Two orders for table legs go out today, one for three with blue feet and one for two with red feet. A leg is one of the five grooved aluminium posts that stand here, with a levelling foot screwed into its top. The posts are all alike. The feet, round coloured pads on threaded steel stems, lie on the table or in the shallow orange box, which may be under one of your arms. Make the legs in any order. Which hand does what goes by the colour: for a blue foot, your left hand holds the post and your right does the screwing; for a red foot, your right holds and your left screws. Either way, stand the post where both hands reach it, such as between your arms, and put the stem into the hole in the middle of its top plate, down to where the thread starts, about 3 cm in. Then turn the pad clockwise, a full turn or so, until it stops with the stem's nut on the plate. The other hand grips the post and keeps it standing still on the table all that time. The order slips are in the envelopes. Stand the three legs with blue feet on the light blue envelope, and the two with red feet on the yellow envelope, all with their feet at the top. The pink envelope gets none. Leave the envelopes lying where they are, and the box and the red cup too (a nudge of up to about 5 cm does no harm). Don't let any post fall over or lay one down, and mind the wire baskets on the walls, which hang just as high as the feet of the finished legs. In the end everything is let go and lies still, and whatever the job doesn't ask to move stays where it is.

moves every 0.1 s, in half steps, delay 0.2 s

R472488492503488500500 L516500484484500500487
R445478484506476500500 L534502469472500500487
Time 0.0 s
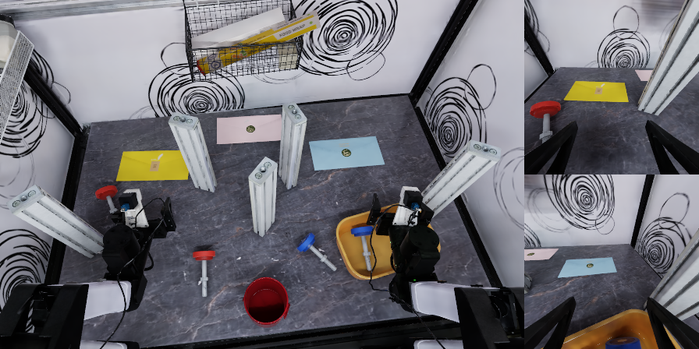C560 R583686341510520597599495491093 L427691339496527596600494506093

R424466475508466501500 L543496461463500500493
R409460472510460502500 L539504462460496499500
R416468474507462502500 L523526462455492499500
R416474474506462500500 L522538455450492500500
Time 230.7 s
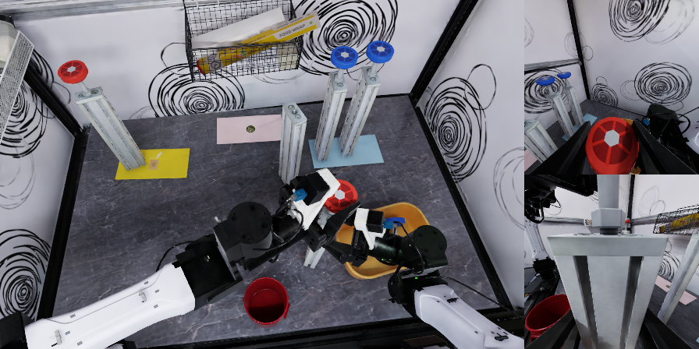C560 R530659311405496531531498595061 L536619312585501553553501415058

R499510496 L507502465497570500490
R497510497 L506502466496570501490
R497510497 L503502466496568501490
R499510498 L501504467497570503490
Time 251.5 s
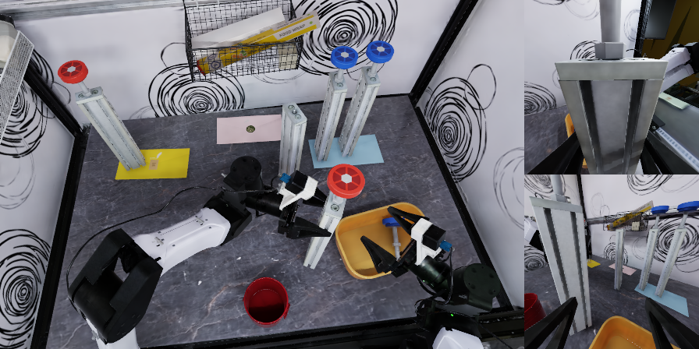C560 R560661313430496571572500570089 L536651310595500468468494405061

L502506506
L502506506
L502508506
L501508504
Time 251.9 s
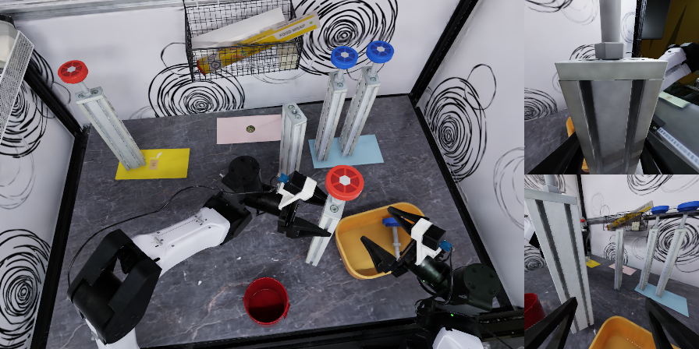C560 R560661313430496571572500570089 L536649310594499467467498406061

L501508504
L501508504
L503506503
L503506503
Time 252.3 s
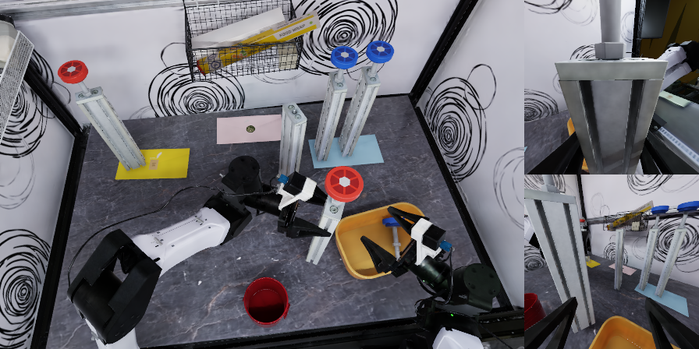C560 R560661313430496571572500570089 L536649310594499467467500406061

R505508506492508494480 L480500517497486500490
R510516512486514486480 L459492532502474499490
R518522519479522481489 L437486543503462497490
R521526525474524478500 L417476551506454495490
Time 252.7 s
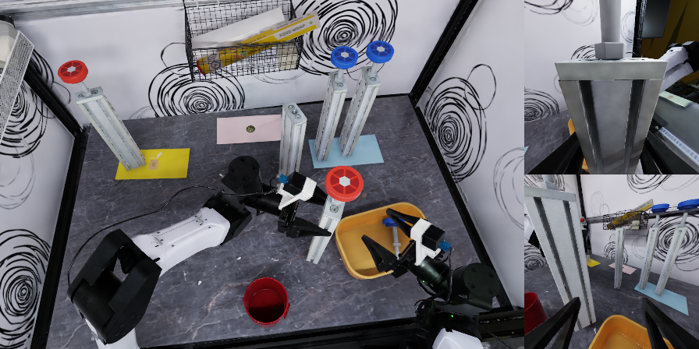C560 R560662313431498572572500569075 L535649311595499469469500405061

R518530521476520484500 L437476540508464494490
R520536520472520485500 L440480537508464494490
R521534519472522482500 L440486540506462495490
R516518516479518484500 L449494530503468497490
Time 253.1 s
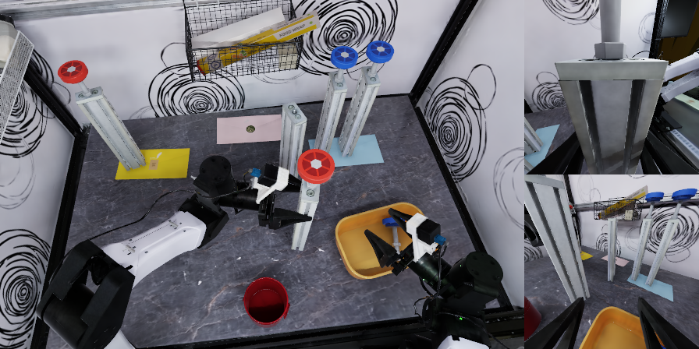C560 R562663315438510578578499562070 L525646319599498489489502401061

R517516517479518484500 L440490537503464497490
R520522517476520484500 L432484547505458496490
R518514516480518485500 L441490536503466497490
R521512516480518485500 L437490540503462497490
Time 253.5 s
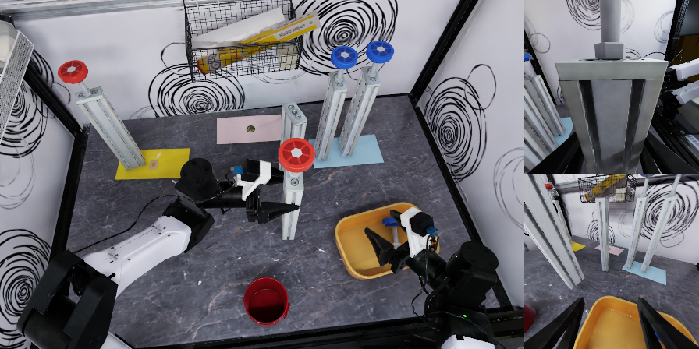C560 R564667317445522581583500556070 L518645323600497503503503400061

R524514516479520484500 L434492543503460495490
R520508515483516486500 L445498533502466496490
R521510516480516485500 L437494540502464496490
R526512515479518484500 L432486544506460495490
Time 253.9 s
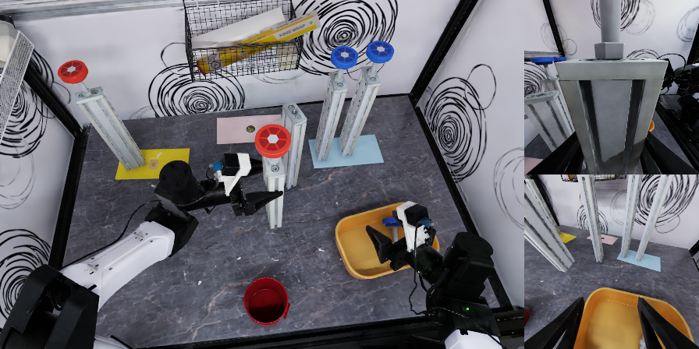C560 R566671318454535582587501549070 L509643330597496522522505403061

R520504515483514486500 L442486533506466495490
R523504515481516487500 L434482537508462494490
R526508515478516487500 L430482541508460494490
R522504513483514489500 L440486532506466495490
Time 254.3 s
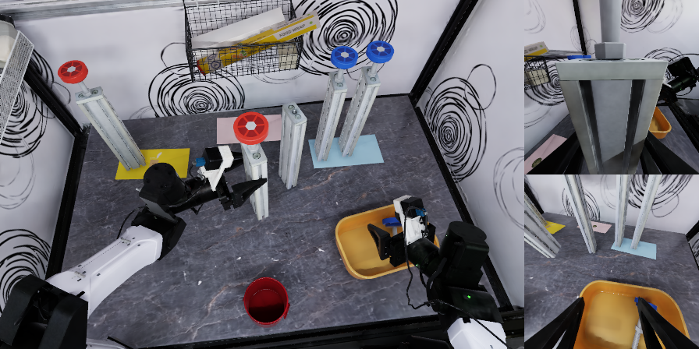C560 R569675320464549579591501541070 L498643337591495541542504409061

R524506513480514488500 L433482538509462495490
R524506513478516487500 L428478539510458494490
R520502515481512490500 L441480529510466494490
R522504513480514488500 L432478534510462494490
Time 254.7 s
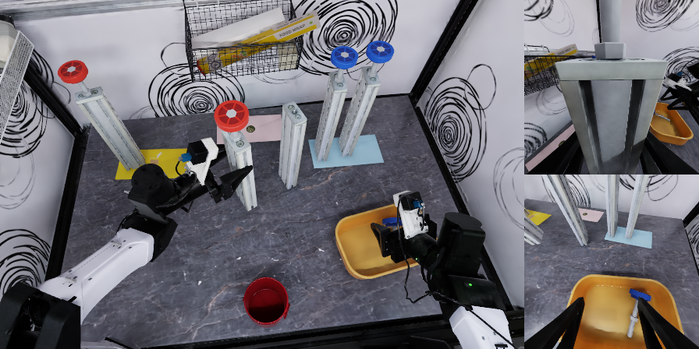C560 R572678322472560575594501535070 L489642344582495557557503418061

R526508512475516489500 L426472539510460494490
R520504512481514493500 L436472530513466494490
R523506512478516492500 L429468534513462494490
R525508511475516492500 L425464535515460493490
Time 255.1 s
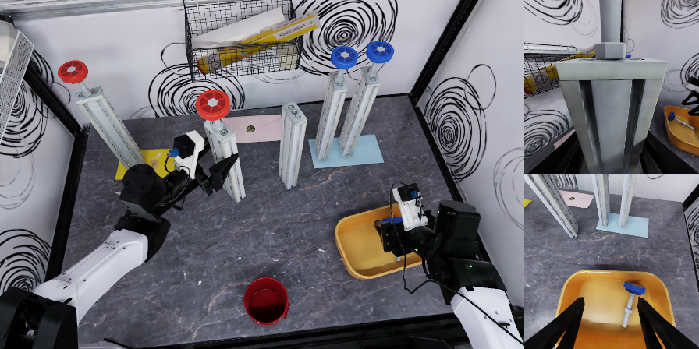C560 R575681323480571568596499529070 L480642350570495571571503430061

R520504512479514494500 L438464526515466493490
R523506512479514494500 L429462531515462493490
R523510509474516493500 L425458535515458493490
R522506510478514495500 L438458529516466494490
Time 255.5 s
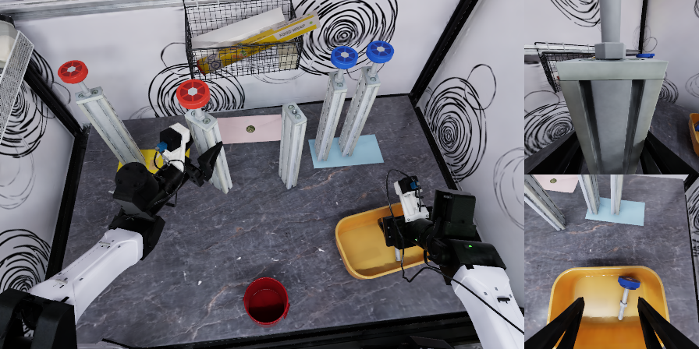C560 R579683325487579560597499523070 L470642356556494583583502444061

R523506512476516494500 L430456535518462493490
R525510508475516495500 L424450543519460492490
R522508508478514495500 L437448537520466493490
R525512508476516497500 L431448545520462493490
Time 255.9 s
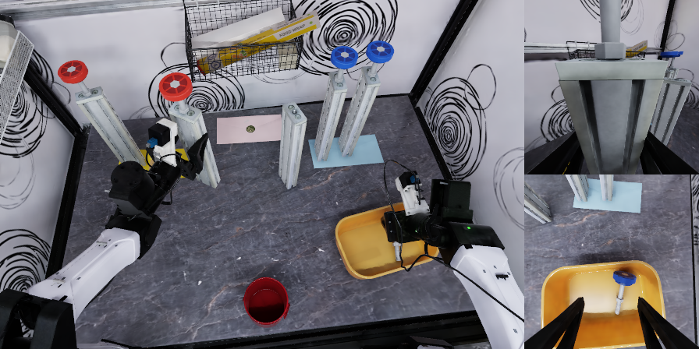C560 R582686326492586550598499518070 L461643361540495592592501460061

R528514505472518498500 L425452550518460493490
R524508506476516497500 L439456543518468493490
R526514507475516498500 L431458545518462493490
R527518504473516496500 L424458546518458493490
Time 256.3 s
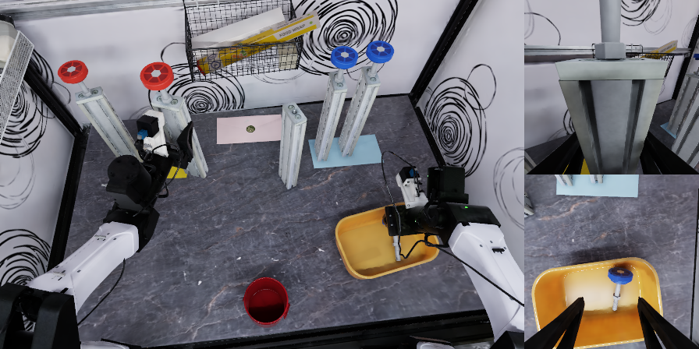C560 R584688328496591541599499514070 L453641366525494597597501475061

R522516505477514498500 L440458540518466493490
R518516503483512499500 L431456542519464495490
R513514500489510499500 L424458546519462495490
R511510504492508499500 L435458541519466495490
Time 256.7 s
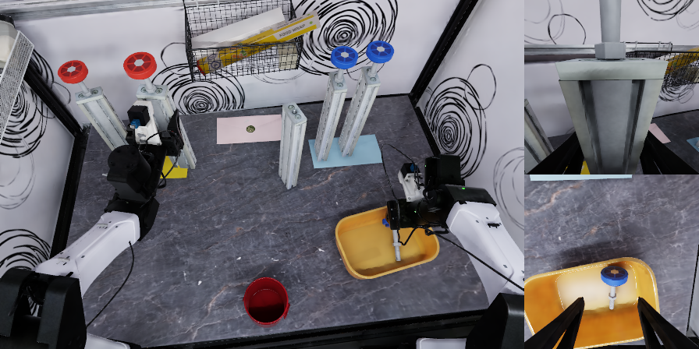C560 R587692329499596528600499508070 L442641373504494600600500496061

R509504505494506500500 L436466548519468495490
R508498506497506500500 L440474553522472495490
R507494505 L456494547522480495490
R507494505 L471510534523488496490
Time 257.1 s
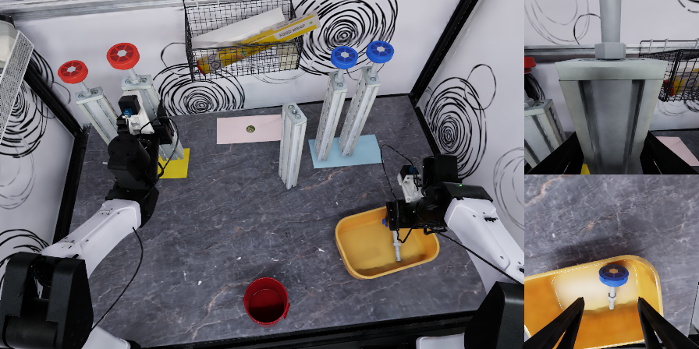C560 R588694329499597525600499506070 L432641380486493599599499514061

R507494505 L487512516522496498490
R505496503 L496502508524500498490
L498488501524502498490
L499484496524502498490
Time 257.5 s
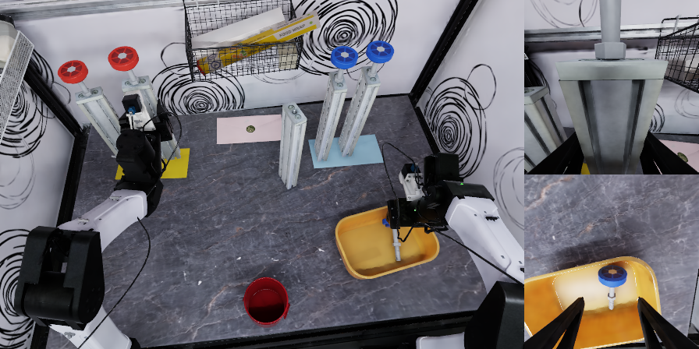C560 R588693330499597525600499505070 L427650386479496598598499521061

L498496494520502499490
L496510495514500498490
L494526500507500499490
L494532500503500497490
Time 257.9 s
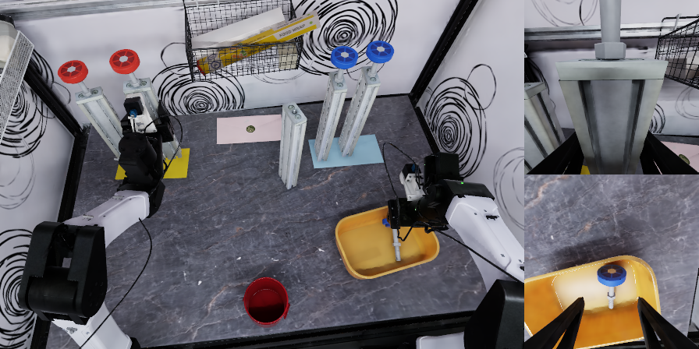C560 R588693329500597524600499504070 L427651386479494598598499521061

L494528500503500497490
L494518500
L493516498503500497490
L493518498
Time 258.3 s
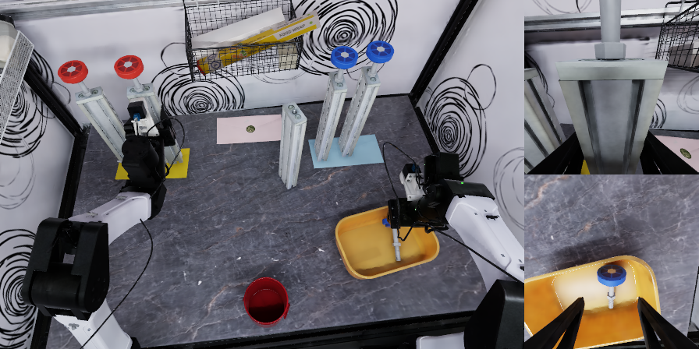C560 R588693329500597524600499504070 L428656386479497598598500521061

L493524498500500497490
L493526498
L494528500500500497490
L494528500500500497490
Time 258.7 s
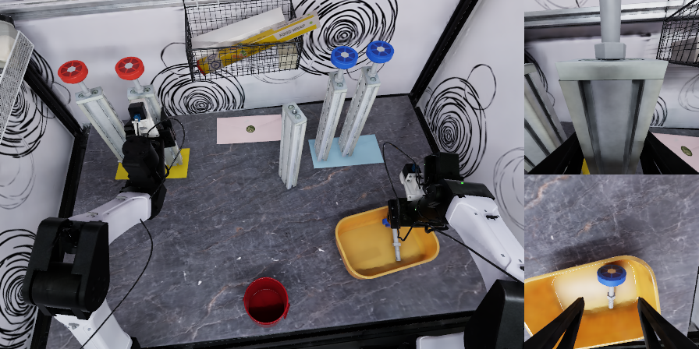C560 R588693329500597524600499504070 L427658386478499598598500522061

L494524500
L494524500
L494524500
L494524500
L496522498
L497522500
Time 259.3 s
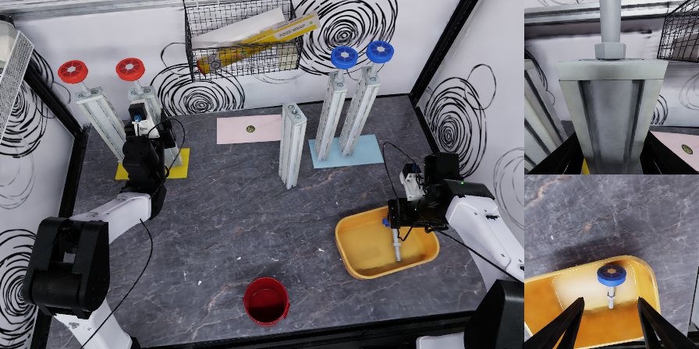C560 R588693329500597524600499504070 L427658386478500598598500522061

L500522500
L503522500
L503522500493500498490
L503522500492500499490
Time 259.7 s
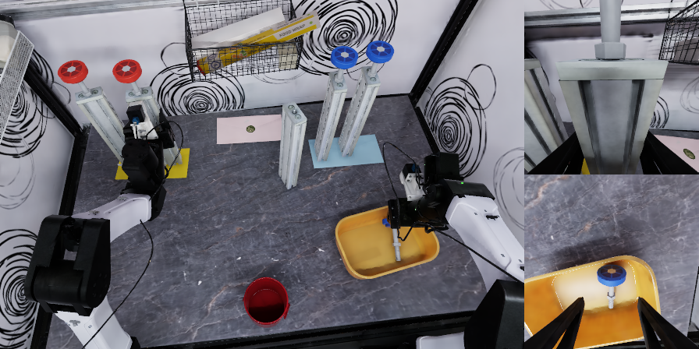C560 R588693329500597524600499504070 L426658386478496597597499522061

L503522500492500499490
L503520500492500499490
L503520500492500499490
L503520500492500499490
L503520500492500499490
L503520500492500499490
L501520502492500499490
L500520500493500501490
L498518501493500501490
L500518500493500501490
L501518502494500500490
L501518502494500500490
L500518500494500500490
L498518501494500500490
L500518500494500500490
L500516503492500499490
L500518506492500499490
L499516508490500501490
L499516511489500499490
L501516510490500498490
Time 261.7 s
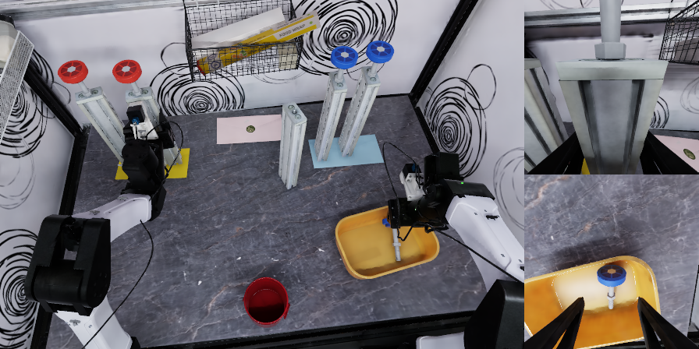C560 R588693330500597524600499504070 L426658386478497597597499522061

L500516506492500499490
L501516504493502501530
L501516504494502500530
L503514503494502500523
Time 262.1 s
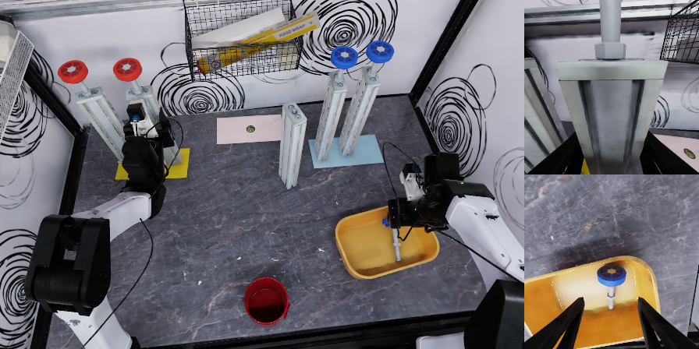C560 R588693330500597524600499504070 L426658387477498597597499523061

hold
L500484500
L500480500507500502500
L507480474507500502500
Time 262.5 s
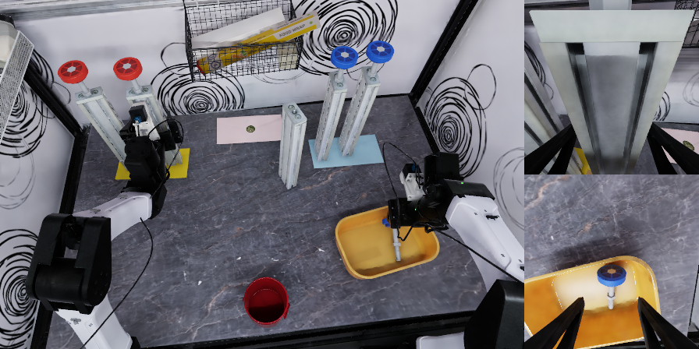C560 R588693330500597524600499504070 L426663387477505597597498523090

L513480444507500502500
L524480420505504503500
L536464409510508502500
L541446418515510503500
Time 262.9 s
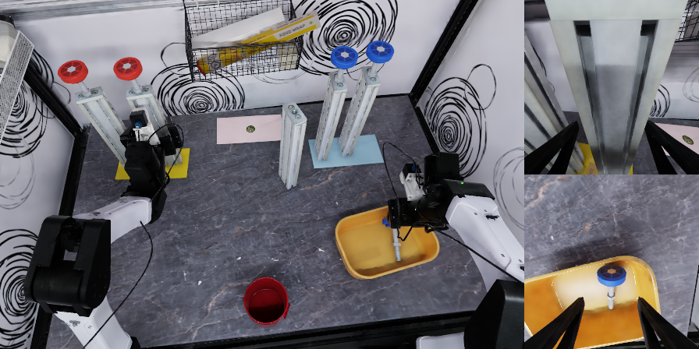C560 R588693330500597524600499504070 L426667383478507597597499522090

L556448440517522501500
L573460460514534501500
L560468475510530502500
L575472481510538502500
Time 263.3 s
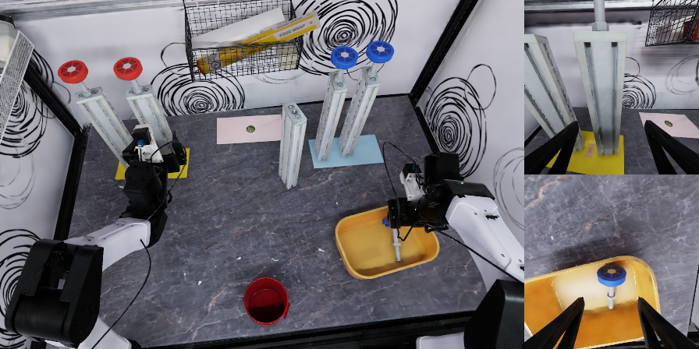C560 R588693330500597524600499504070 L433664372485505599599499516090

L585470480510546502500
L603472479510554502500
L610472476510558502500
L614470474511560501500
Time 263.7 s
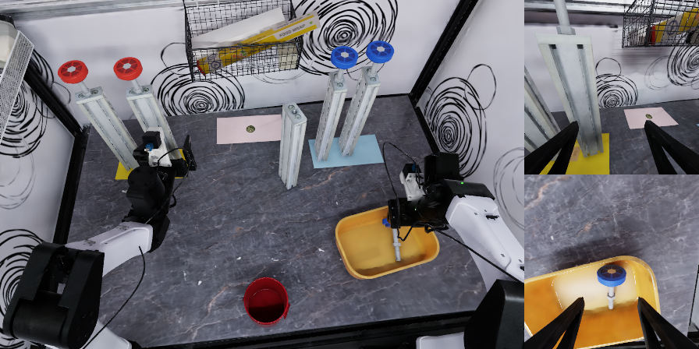C560 R588693330500597524600499504070 L443664370502505600600498498090

L614470474511562501500
L613470476511562501500
L614470477511562501500
L615472482511562501500
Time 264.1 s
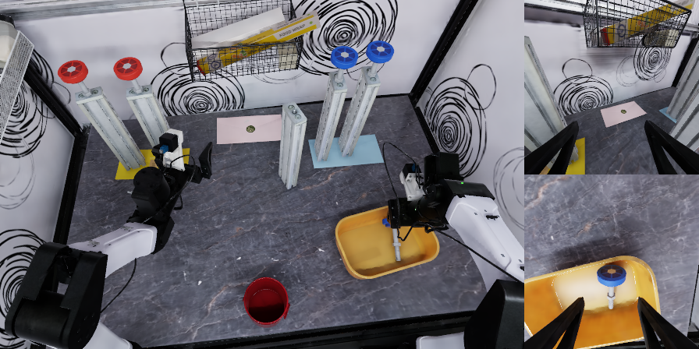C560 R588693330500597524600499504070 L458663368529504596596497471090

L617480480508562501500
L615486479508562501500
L613488476506562500500
L607490475506560500500
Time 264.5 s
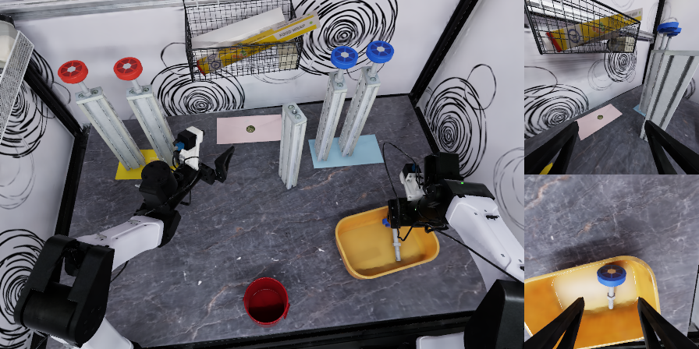C560 R588693330500597524600499504070 L474661366555501584583497445090

L597490476504556502500
L579494476503546500500
L566498479501538502500
L556500482501530502500
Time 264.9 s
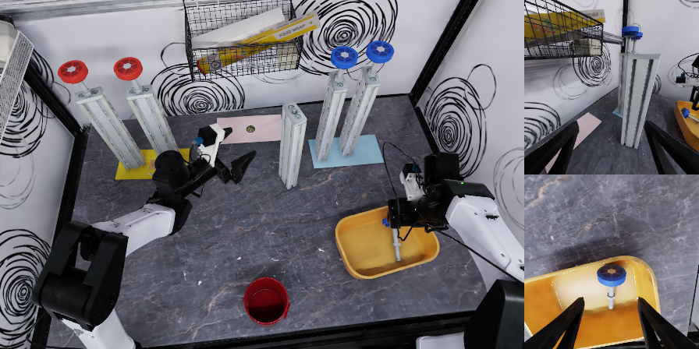C560 R588693330500597524600499504070 L489660365575499566566499425090

L549500487500526500500
L542500488500522500500
L534500490498518501500
L530500493498514501500
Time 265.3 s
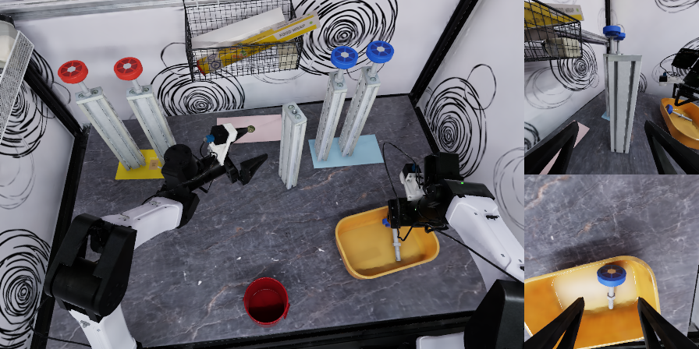C560 R588693330500597524600499504070 L496659363583498556556499417090

L527500495500512500500
L529500497500510500500
L527502498498508501500
L524500498498508501500
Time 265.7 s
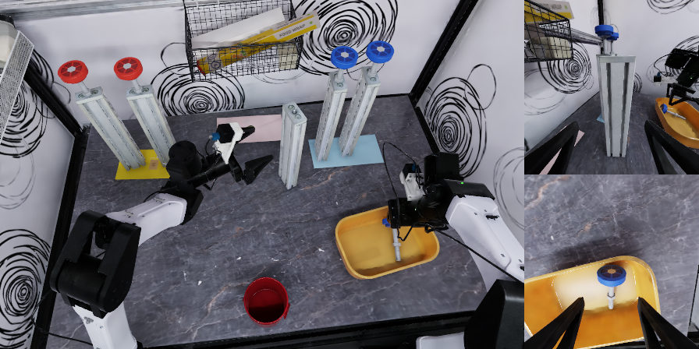C560 R588693330500597524600499504070 L500659363587498550550499413090

L519498497500506500500
L513500497
L510502497
L510502497
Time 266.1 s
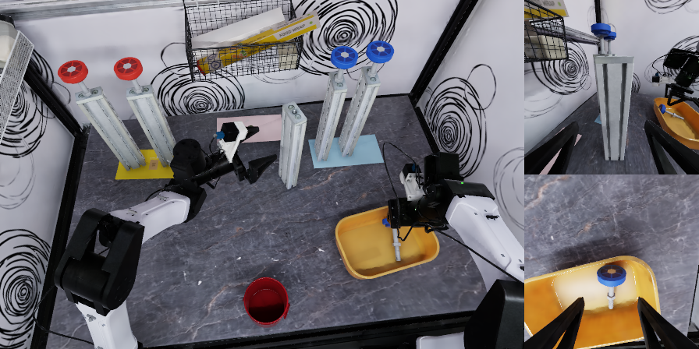C560 R588693330500597524600499504070 L502659363588498548548499412090

L510500497
L507500496
L506498498
hold
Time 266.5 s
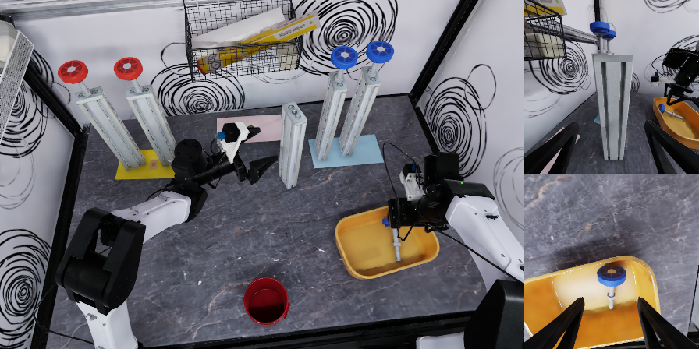C560 R588693330500597524600499504070 L503660363588499547547499412090

hold
hold
hold
hold
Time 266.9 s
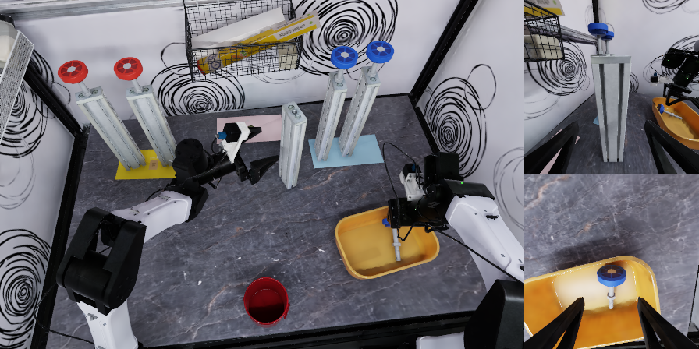C560 R588693330500597524600499504070 L503659363588498547547499412090

R498526507 L522498510
R497550513 L544494521
R497574515499502498500 L563494531
R496588514 L566498536
R497576515 L554504536496494501500
R497564518 L541508536496492501500
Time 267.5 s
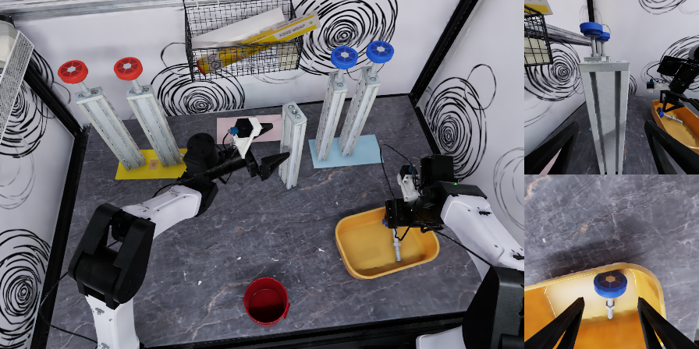C560 R589700331500597524600499503070 L512657365590497543543500410090

R494546515 L527508532496492501500
R493538511 L519506529497492503500
R491526505 L508504519498492501500
R492520499 L500504513498492501500
